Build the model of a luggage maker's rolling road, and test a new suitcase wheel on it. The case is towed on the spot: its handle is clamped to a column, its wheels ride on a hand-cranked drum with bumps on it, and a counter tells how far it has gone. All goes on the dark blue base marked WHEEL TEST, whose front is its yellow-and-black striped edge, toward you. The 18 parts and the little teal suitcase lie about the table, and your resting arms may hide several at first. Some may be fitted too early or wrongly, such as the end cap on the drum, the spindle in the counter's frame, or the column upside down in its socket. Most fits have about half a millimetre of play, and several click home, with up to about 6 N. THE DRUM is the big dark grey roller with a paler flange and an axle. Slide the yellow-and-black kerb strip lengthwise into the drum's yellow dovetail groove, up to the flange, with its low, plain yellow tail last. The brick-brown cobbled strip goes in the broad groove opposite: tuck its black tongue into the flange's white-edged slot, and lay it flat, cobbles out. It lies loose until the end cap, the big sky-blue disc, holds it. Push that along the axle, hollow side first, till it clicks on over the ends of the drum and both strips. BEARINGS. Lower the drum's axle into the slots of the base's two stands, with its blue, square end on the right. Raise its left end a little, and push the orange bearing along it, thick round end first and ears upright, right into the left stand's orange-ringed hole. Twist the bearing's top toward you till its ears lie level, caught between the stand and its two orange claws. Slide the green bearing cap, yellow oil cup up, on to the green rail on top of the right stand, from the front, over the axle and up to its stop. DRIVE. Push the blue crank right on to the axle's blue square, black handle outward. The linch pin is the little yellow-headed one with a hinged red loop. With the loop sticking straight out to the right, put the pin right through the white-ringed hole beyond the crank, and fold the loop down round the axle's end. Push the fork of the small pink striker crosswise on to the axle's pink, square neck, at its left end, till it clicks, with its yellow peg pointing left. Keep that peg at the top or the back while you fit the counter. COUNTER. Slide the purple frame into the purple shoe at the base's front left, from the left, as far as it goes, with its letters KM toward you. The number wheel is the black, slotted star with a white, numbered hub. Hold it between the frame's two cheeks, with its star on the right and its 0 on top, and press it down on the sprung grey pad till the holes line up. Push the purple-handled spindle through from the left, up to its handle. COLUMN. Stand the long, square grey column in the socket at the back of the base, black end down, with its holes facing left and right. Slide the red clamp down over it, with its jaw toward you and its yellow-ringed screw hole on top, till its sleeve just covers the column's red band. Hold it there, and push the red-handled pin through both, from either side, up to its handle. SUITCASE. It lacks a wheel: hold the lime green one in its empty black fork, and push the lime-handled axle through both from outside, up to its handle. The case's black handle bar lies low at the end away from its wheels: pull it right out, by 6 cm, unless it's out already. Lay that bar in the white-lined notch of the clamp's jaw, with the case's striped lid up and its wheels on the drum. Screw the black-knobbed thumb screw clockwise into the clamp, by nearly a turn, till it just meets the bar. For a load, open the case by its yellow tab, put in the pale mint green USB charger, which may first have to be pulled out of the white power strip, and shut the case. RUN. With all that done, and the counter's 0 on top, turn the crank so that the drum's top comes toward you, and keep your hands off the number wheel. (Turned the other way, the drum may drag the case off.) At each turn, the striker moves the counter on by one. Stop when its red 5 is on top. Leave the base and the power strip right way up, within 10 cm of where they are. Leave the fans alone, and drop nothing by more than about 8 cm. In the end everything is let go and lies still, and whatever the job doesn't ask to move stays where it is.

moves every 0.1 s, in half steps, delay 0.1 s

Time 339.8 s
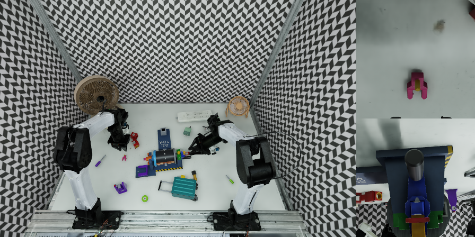C551 R516695349426566489511496401024 L424706356499599483600500494027

R500496502501496504500
R496502503
R494506503
R495504505503498506500
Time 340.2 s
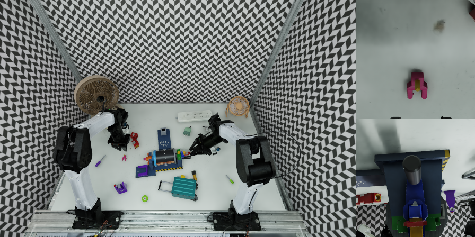C551 R517696349426566488512495401024 L424706356499599483600500494027

R497502505503498506500
hold
R498498500501498506476
R498496500501498506476
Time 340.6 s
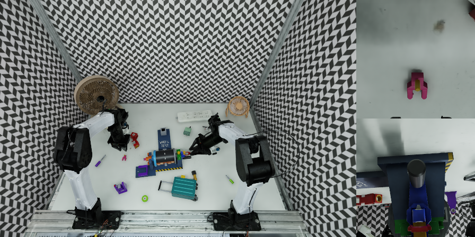C551 R516697349426566488512496401016 L424706356499599483600500494027

R498496500501498506492
hold
hold
hold
